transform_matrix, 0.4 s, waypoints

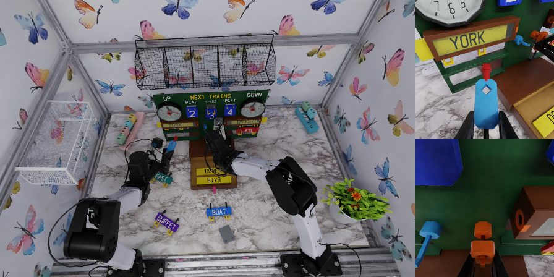R 503 -9 125, 91 -1 -41, 0 -100 1, 19. L 410 199 138, 83 -44 -34, -46 -89 0, 25. Camera -89 36 945, 57 0 -82, -3 -100 -2
right matrix: 0.406 -0.005 0.914 0.503 0.009 -1.000 -0.009 -0.009 0.914 0.012 -0.406 0.125; gripper: 0.019
left matrix: 0.304 -0.463 0.833 0.410 -0.158 -0.886 -0.435 0.199 0.940 0.001 -0.342 0.138; gripper: 0.025

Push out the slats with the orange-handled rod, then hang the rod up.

right matrix: 0.393 0.007 0.919 0.509 0.010 -1.000 0.004 -0.008 0.919 0.007 -0.393 0.120; gripper: 0.007
left matrix: 0.311 -0.466 0.828 0.410 -0.157 -0.885 -0.439 0.198 0.937 0.006 -0.348 0.139; gripper: 0.014
